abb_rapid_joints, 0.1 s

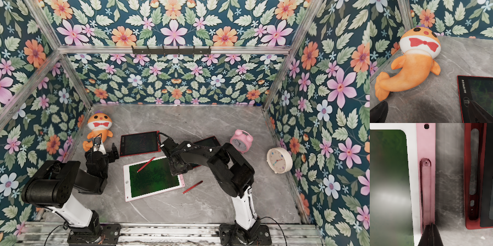R joints 46 114 73 -41 5 31, 277 -38 19, 15 3 -99, 27 -96 1, 0. L joints -1 94 14 64 -18 -2, 365 348 95, 92 29 -28, 28 -96 -7, 93. Camera -131 -67 898, 63 1 -78, 1 -100 0
T_ROB_R: MoveAbsJ [46.4,114.0,73.4,-41.5,5.3,30.5], vmax, fine, tool0;
T_ROB_R: g_MoveTo 0.0;
T_ROB_L: MoveAbsJ [-0.6,94.1,13.8,64.2,-18.2,-1.9], vmax, fine, tool0;
T_ROB_L: g_MoveTo 92.6;

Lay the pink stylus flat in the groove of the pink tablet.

T_ROB_R: MoveAbsJ [46.5,115.1,74.1,-40.7,5.4,31.1], vmax, fine, tool0;
